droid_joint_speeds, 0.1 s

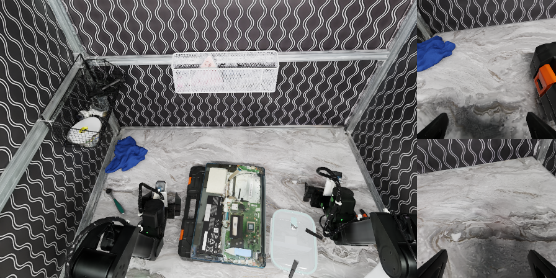R joints -3 97 23 48 1 8, 393 -332 64, 89 -8 -45, -14 -98 -11, 93. L joints -13 96 18 54 -12 2, 375 262 69, 92 3 -40, -2 -99 -12, 93. Camera -67 60 902, 65 3 -76, -1 -100 -4

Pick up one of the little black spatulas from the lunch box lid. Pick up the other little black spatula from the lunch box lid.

[-0.05, -0.38, -0.04, -0.50, -0.14, -0.01, 0.43, -0.02, -0.59, 0.04, -0.65, -0.02, -0.01, 0.43]
